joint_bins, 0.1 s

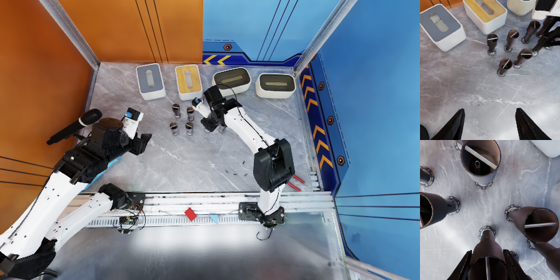R joints 34 117 93 -49 -7 -22, 373 -34 89, 20 27 -94, 83 -55 1, 37. L joints -24 50 51 -46 -3 -3, 242 206 215, 66 -24 -71, -34 -94 1, 60. Camera 15 -35 849, 34 -2 -94, 9 -99 5

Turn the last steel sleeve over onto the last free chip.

128 128 128 128 128 128 66 128 128 128 128 128 128 165
